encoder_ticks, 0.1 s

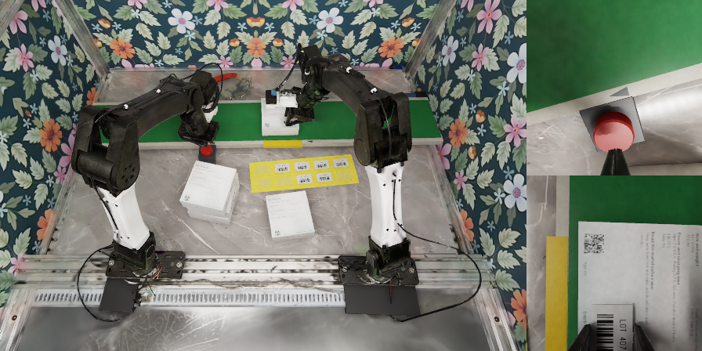R joints 20 129 112 -59 -21 -70, 439 -75 84, 6 42 -90, 100 5 8, 28. L joints -19 107 80 -56 0 -6, 348 180 75, 10 -2 -99, -25 -97 0, 0. Camera -180 -17 838, 48 2 -88, 3 -100 -1
2281,3511,3325,1373,1804,1248,28,1826,3261,2957,1405,2046,1977,0

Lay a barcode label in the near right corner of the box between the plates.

2281,3506,3326,1376,1807,1251,23,1826,3261,2957,1405,2046,1977,0
